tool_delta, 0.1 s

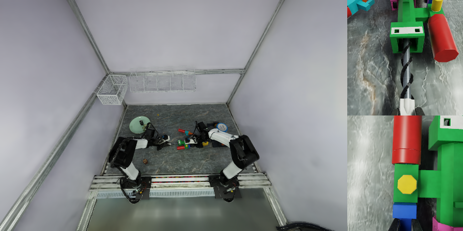R 136 845 355, -52 85 -8, -14 1 99, 12. L -57 854 372, 84 53 10, 13 -2 -99, 13. Camera 889, -1 78 62, 100 1 0

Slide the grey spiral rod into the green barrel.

R502503499500500498488 L516491516501503501487
